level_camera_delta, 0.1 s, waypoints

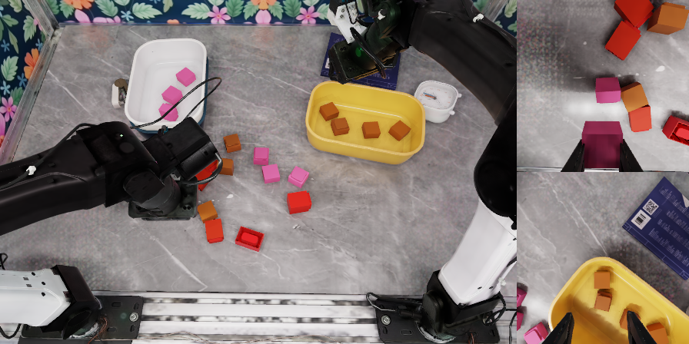R 163 538 520, -19 89 41, 91 1 41, 49. L -151 602 263, -1 97 23, 100 1 1, 31. Camera 701, -1 88 48, 100 1 0

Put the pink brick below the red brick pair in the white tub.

R500501499499500500501 L486452558507488501469
